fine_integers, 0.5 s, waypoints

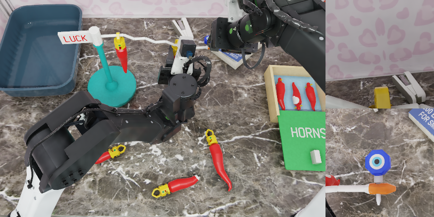R 440 -135 217, 48 23 -84, 7 -97 -23, 45. L 454 -28 171, 100 7 1, 7 -99 -15, 26. Camera -2 3 716, 46 1 -89, 1 -100 0
43976,-13504,21722,-28042,-88,-7356,4485,45420,-2756,17052,-21087,813,-21131,2649

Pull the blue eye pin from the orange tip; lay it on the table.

43952,-13516,21722,-28039,-87,-7360,4574,44998,-3763,16314,-21385,253,-21385,0
